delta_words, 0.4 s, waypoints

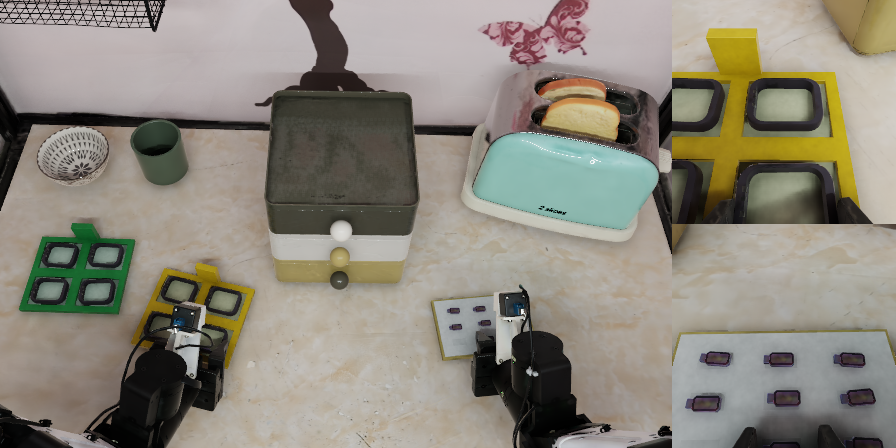R 240 844 342, -8 58 81, 99 0 10, 33. L -174 846 329, 20 53 83, 97 0 -24, 49. Camera 867, 1 84 54, 100 -2 0

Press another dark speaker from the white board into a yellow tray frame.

R down 1 near 3 tipaway 0 open 1 L open 13
